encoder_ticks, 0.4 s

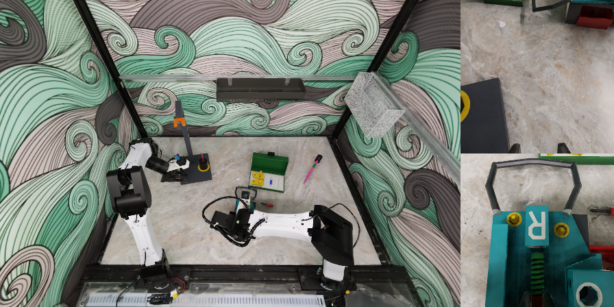R joints 71 108 72 -48 39 79, 217 1 76, 63 -12 -76, -18 -98 0, 9. L joints 12 120 98 -83 46 111, 370 258 127, -2 -74 -67, -100 4 -1, 29. Camera -123 49 879, 64 1 -77, 0 -100 0
2858,3272,2870,1501,2489,2948,9,2189,3413,3161,1109,2570,3309,29

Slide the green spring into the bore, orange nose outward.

2852,3273,2869,1509,2487,2939,0,2189,3413,3161,1109,2570,3309,30
